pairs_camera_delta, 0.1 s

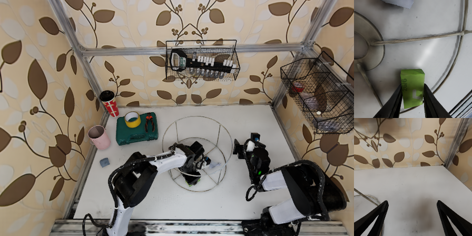R 345 119 890, 5 -58 81, 100 4 -4, 93. L 76 304 873, 24 69 68, 50 51 -70, 35. Camera 879, -4 -66 -75

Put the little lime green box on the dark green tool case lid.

R: position x=+0 y=+0 z=+0 | L: position x=+3 y=-16 z=-10 rotation rx=+1.3 ry=+1.1 rz=-1.0 grip=-4
